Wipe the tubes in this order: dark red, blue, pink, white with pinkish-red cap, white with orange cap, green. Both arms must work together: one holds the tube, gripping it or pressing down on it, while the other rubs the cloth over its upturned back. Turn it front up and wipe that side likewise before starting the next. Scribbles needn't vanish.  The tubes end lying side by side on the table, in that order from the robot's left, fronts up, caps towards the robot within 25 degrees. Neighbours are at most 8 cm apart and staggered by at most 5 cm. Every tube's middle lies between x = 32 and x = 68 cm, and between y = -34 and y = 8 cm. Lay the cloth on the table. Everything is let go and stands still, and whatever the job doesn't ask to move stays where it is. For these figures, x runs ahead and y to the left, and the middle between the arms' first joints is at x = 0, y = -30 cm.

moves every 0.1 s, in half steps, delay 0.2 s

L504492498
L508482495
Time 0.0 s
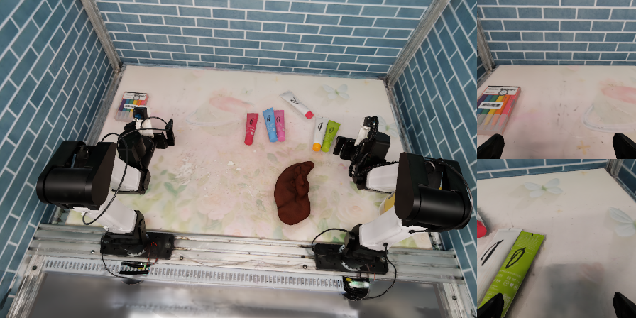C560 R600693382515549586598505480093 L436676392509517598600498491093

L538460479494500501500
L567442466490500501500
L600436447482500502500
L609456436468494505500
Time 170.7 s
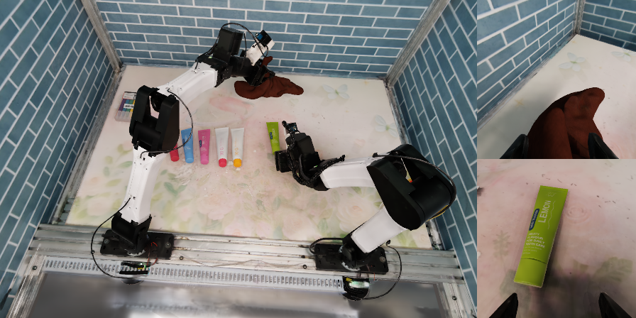C560 R543699374488567573598497519069 L528659430579545542547499412050

R451506556513530511500
R453524558513534511500
R466520551515528515500
R474514544517520517500
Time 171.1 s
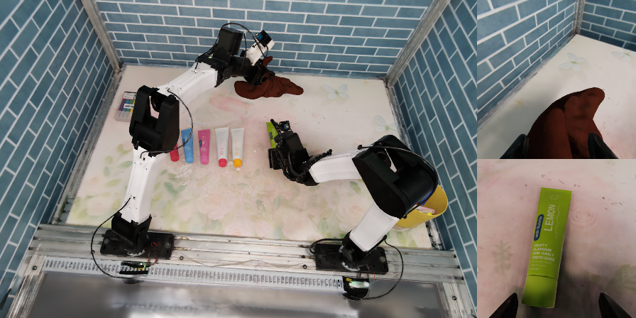C560 R539705378498568573599494509069 L528659430579545542547499412050

R490514521511512511500
R495514508505506508500
R496510500500502502460
R496510496496500502460
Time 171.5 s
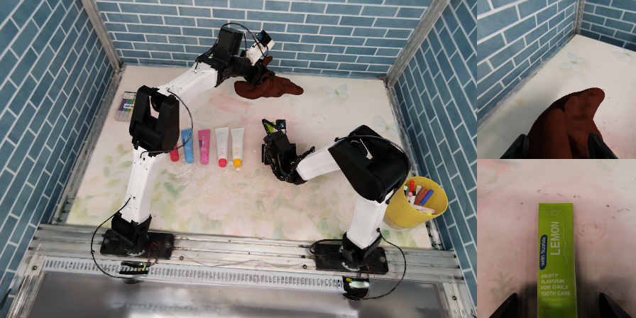C560 R536705384500561579600499500069 L528659430579545542547499412050

R497508494496500500460
R498506496496500500479
R501492494496498500483
R503476494496494500484
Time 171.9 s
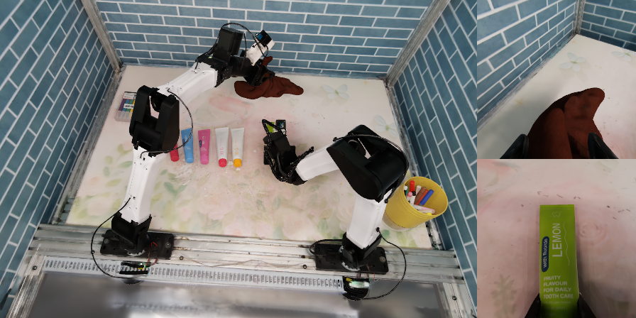C560 R536706384500561579600500500027 L528659430579545542547499412050

R517442492494480501484 L500500498
R525408492496464500490 L502500496
R530388497500452504490 L510498473500506500490
R522380504505444508490 L520492450500512500490
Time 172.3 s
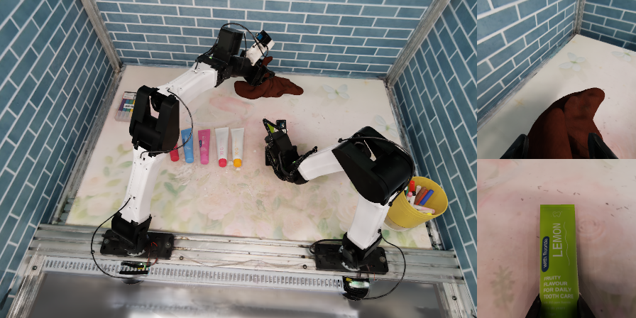C560 R539703381498566575600497506027 L528660429579545542547499412050

R504408504505446508490 L533480413502520500490
R494436499504450506490 L545452388506528496490
R480458500504462506490 L546446382511530491490
R474458506509474507490 L547456388513532489490
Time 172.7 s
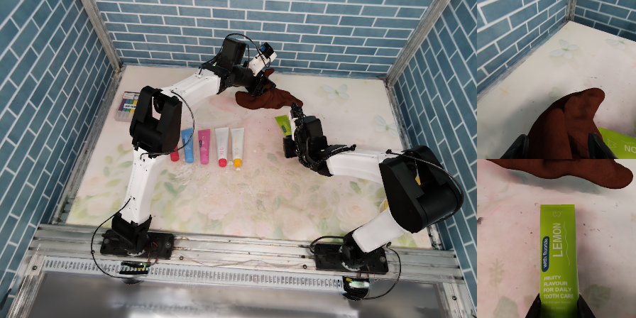C560 R547691382484568572597498524027 L531668419579551534543495410050

R473452512513484511490 L531490421513524491490
R478444520517490513490 L520520452509518491490
R480442524519492512490 L508516481509510493490
R480440526521494512490 L506500496509508491490
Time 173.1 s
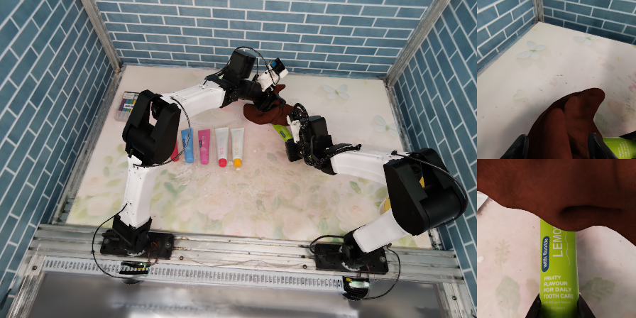C560 R546693379479572566594498533027 L537669403584549525531496405050

R484444525519496512490 L498486522509506491490
R486454525517498511490 L489490539507504493490
R488464523515500507490 L479502556
R490470519512500505490 L474512570
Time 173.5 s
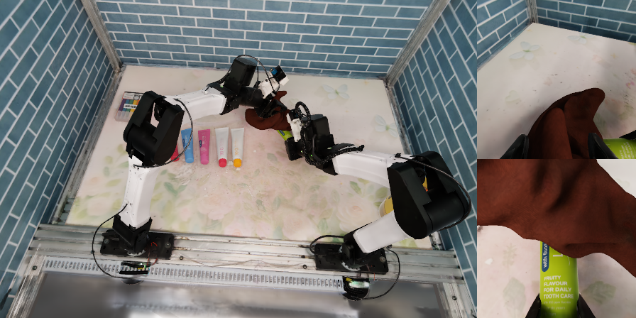C560 R545690380475568568594500535027 L538669404586545524529498404050

R495480512508500503490 L478512548
R499488508 L486510521496504504490
R498494504 L502504476494506504490
R500496504 L514498451494506504490
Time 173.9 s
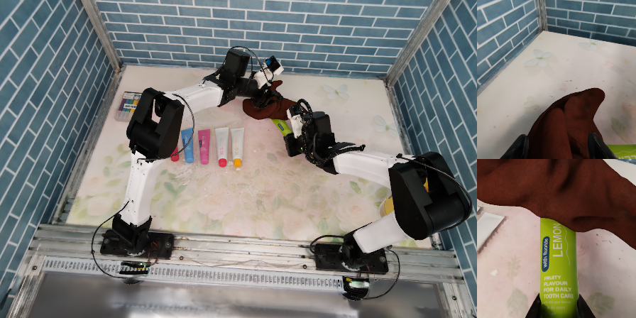C560 R544687382473565571593501536027 L535668413586542527530500405050

R500496502 L517500438492504505490
R500494504 L520498428492504505490
R501492506 L516502448492506503490
R501490508 L506514473490504503490
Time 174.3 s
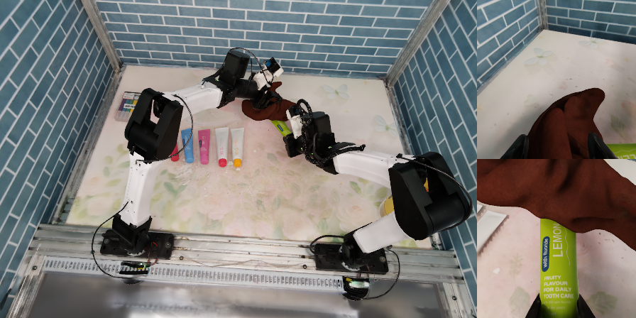C560 R543687381472566570593501536027 L536668409586543528530502405050

R501490508 L487524517490502503490
R499492506 L474530544490502503490
R499492506 L469522565490504503490
L459518584488502505490
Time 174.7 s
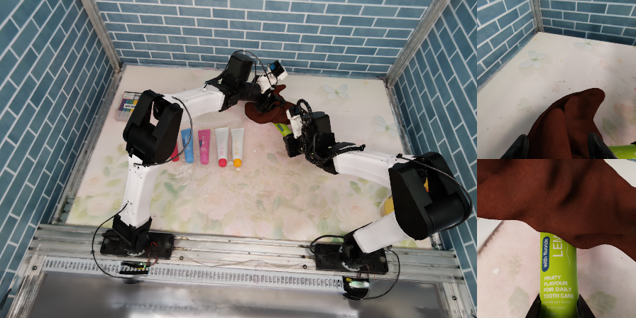C560 R544687382473565571594500535027 L538666408587541527528502404050

R502506496 L455498580489502507490
R503514490494500499490 L459474566489502509490
R503520486492500497490 L468458547489506507490
R503526486490500497490 L475452532490508505490
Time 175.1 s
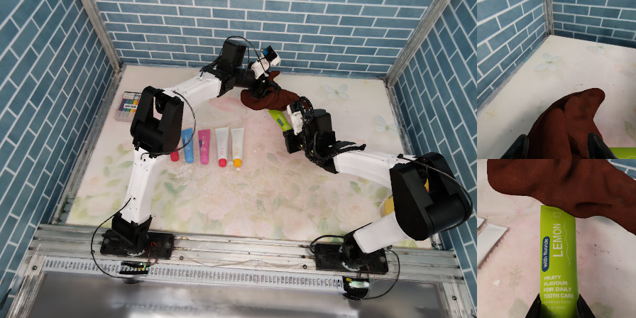C560 R543683384472560575594500535027 L532663424586542529531502405050

R505526486490500497490 L481480514488508505490
R507526485490500497490 L482512500485506507490
R505524486490500497490 L487536491483506508490
R503522488492500497490 L491536491484506505490
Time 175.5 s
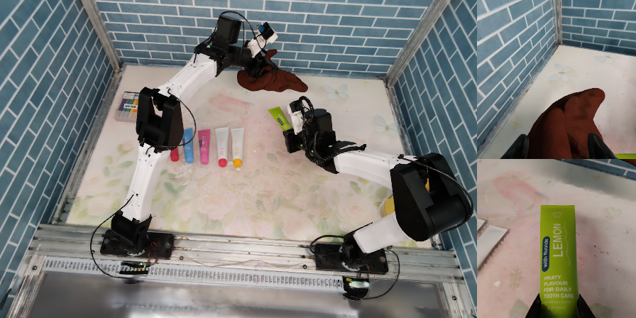C560 R543683384472561574594500535027 L530652430587541529530504405050

R501518492494500499490 L494524495488506503490
R501514494 L494514497492504501490
R502512496 L494506499494504501490
R502510496 L494506499496504500490
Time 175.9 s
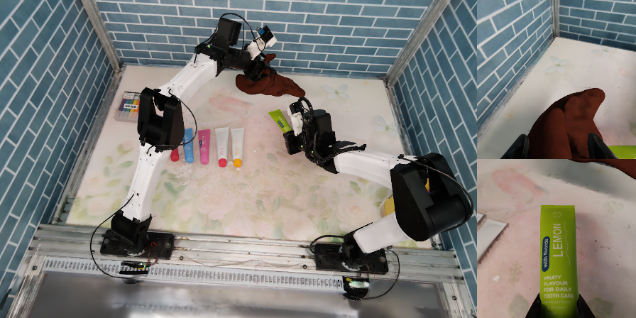C560 R543685383472563573594500535026 L530656429586544526529500404050

R502510496 L494506499
R502508498 L494508499
R500506498 L496508500
L500506500
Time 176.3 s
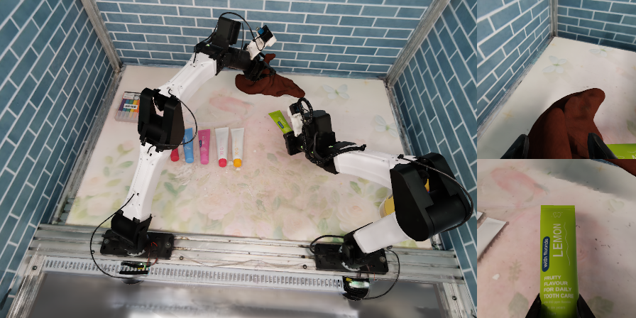C560 R544686382473564572594500535026 L529656428586544525528499404050

L502506500
hold
L502494500
L502494500
